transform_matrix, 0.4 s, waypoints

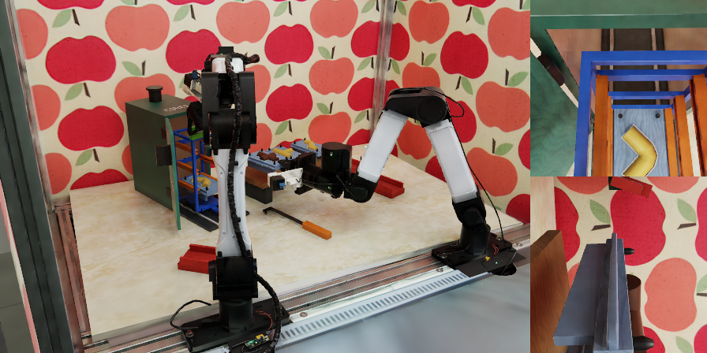R 391 4 136, 95 32 -1, 1 0 100, 14. L 450 215 249, 66 23 -71, 33 -94 0, 46. Camera -699 577 632, 83 -40 -40, -43 -90 0
right matrix: -0.317 0.006 0.948 0.391 0.948 0.004 0.317 0.004 -0.002 1.000 -0.007 0.136; gripper: 0.014
left matrix: 0.672 0.330 0.663 0.450 0.234 -0.944 0.233 0.215 0.703 -0.002 -0.712 0.249; gripper: 0.046

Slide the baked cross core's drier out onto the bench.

right matrix: -0.303 -0.026 0.953 0.429 0.953 -0.032 0.303 -0.007 0.022 0.999 0.035 0.138; gripper: 0.000
left matrix: 0.672 0.334 0.661 0.446 0.236 -0.943 0.235 0.214 0.701 -0.002 -0.713 0.249; gripper: 0.030
